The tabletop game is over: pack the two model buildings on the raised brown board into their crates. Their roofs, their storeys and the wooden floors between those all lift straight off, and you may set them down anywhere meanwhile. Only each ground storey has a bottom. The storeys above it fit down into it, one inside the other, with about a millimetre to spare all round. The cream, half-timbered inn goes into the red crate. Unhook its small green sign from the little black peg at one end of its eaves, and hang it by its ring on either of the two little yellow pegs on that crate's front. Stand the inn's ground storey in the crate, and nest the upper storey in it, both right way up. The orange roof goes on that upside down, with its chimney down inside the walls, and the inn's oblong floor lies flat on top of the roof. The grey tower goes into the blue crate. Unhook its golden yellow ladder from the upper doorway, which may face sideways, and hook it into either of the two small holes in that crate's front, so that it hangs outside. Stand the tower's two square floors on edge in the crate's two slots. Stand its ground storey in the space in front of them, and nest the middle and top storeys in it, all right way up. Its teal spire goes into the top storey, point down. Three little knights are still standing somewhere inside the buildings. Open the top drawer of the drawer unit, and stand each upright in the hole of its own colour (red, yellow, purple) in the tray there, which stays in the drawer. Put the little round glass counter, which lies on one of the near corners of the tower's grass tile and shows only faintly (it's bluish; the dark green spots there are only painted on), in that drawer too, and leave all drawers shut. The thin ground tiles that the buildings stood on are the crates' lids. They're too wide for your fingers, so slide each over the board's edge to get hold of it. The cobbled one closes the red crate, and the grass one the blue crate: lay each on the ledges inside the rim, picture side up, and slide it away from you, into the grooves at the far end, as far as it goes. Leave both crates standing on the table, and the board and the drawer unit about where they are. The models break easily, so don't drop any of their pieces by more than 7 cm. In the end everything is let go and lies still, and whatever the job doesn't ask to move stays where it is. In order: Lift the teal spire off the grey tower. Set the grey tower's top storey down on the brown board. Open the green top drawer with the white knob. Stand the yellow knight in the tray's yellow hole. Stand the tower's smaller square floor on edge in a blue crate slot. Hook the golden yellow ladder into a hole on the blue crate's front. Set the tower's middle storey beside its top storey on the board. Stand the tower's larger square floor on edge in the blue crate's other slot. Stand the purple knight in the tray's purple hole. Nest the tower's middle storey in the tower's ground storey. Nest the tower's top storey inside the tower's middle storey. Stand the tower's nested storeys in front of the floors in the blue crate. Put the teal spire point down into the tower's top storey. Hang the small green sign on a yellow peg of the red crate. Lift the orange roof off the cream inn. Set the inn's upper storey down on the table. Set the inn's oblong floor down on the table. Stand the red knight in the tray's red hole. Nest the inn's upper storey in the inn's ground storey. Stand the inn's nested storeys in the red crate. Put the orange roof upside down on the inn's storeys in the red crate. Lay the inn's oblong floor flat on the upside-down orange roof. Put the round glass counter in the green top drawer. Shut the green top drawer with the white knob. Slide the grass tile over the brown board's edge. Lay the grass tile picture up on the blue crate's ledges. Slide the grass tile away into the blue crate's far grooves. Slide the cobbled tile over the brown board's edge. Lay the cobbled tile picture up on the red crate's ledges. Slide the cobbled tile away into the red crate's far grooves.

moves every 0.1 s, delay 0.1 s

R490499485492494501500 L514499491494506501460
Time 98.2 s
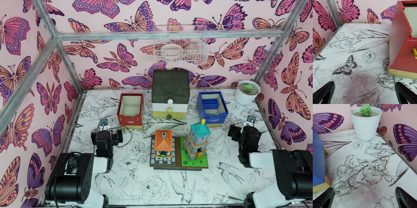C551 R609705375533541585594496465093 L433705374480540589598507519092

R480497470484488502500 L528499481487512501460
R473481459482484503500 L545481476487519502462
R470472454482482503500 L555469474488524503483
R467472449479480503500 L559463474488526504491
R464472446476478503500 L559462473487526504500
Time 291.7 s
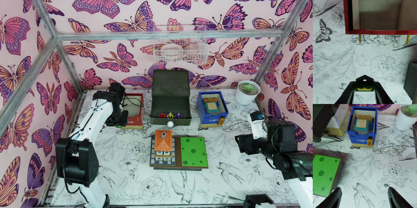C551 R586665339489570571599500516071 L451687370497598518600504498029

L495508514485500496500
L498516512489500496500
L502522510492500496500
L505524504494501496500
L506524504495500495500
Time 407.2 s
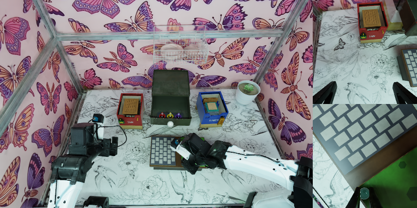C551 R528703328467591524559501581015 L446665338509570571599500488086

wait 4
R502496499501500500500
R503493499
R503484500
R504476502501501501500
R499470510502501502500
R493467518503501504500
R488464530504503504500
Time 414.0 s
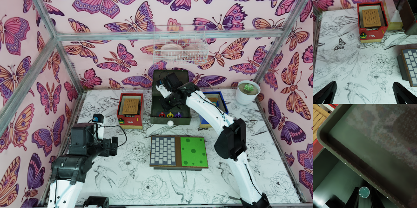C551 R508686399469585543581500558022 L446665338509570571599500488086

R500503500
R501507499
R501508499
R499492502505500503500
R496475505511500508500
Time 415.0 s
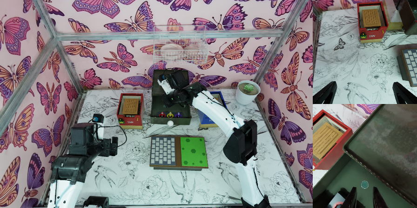C551 R508674399463577552581500558025 L446665338509570571599500488086

R505482489504504502500
R513488478503506502475
R515486472505507503475
R519483460506509504491
R523481453508511505500
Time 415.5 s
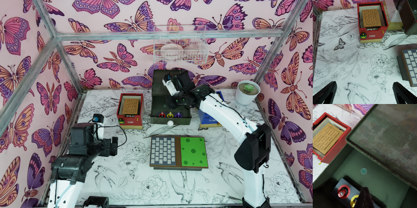C551 R514669390465576555584500554000 L446665338509570571599500488086

R524482454509512505500
R522482459509513506500
R516494467510515507500
R512509469510517507500
R505526474508516506500
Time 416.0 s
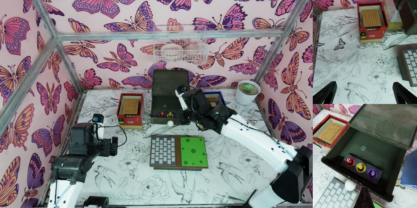C551 R523664369468568566590500543000 L446665338509570571599500488086

R499531481508515505500
R496526490507513505500
R495521494507510504500
R495516501506508504500
R496515505505506503500
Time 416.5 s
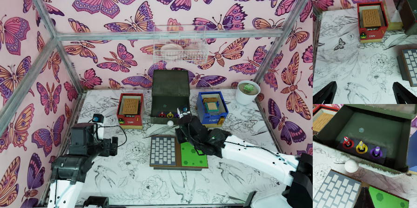C551 R524677359475564573595501532000 L446665338509570571599500488086

R499515511504504501500
R501519514502503499500
R501517512500502498500
R500515510500502497500
R500513506499501497500
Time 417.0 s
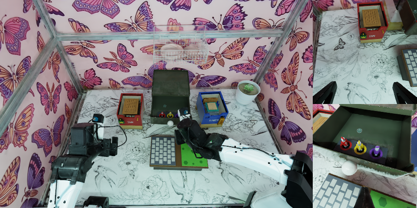C551 R524680360476560576596503528000 L446665338509570571599500488086

R500512505499501497500
R500513504499501496500
R500513504499501496500
R501511504499501496500
R502506503
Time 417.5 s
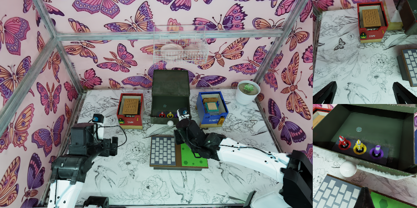C551 R523683361477561575596502528000 L446665338509570571599500488086

R502501502
hold
hold
hold
hold
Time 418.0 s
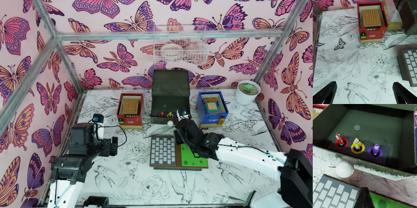C551 R524683362478562576596500527000 L446665338509570571599500488086

R498499506500499501500
R498499513
R497499518500498501500
R494497520500497502500
R492493527501496503500
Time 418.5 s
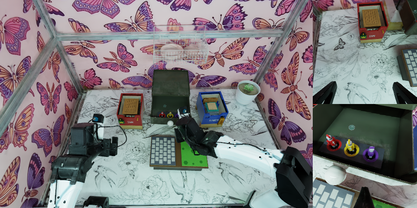C551 R526685366481562576597498526000 L446665338509570571599500488086

R491491533501495503500
R492491539501496503500
R493492542501496503500
R493492541501496503500
R493492539501496502500
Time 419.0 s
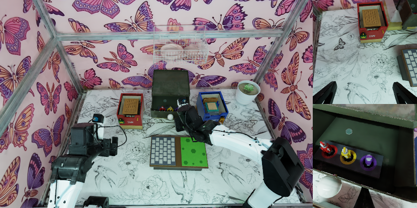C551 R526686380481563576597498526000 L446665338509570571599500488086

R494492535501496502500
R494492532501497502500
R494493528501497502500
R494493526501497502500
R495494522500497502500
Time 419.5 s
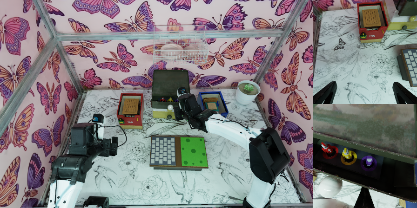C551 R527685394481562576597498526000 L446665338509570571599500488086

R495494518500497502500
R495495516500497502500
R495495514500498502500
R495495513500498502500
R495495512500498502500
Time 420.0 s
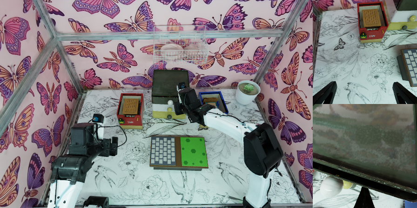C551 R527685401480561577597498526000 L446665338509570571599500488086

R495495508500498502500
R495496504500498502500
R495496504500498503500
R495496504500498503500
R495496504500498503500
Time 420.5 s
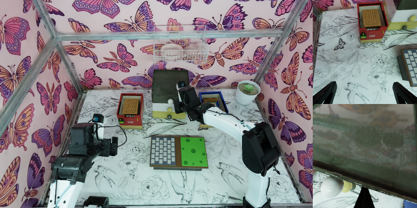C551 R527685403480562576596498526000 L446665338509570571599500488086

R495495504
R496495503
R497495503
R498496503
R498496503
